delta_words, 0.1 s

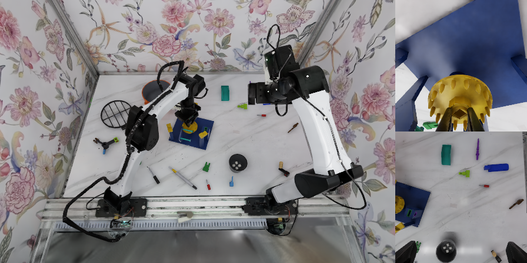R 232 566 465, 0 85 52, 100 -1 2, 94. L -36 821 517, 3 99 -12, 68 7 73, 17. Camera 903, 0 87 50, 100 0 0

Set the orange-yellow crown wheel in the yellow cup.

R right 0 L right 1 up 4 tipaway 3 ccw 1 tipright 2 close 17
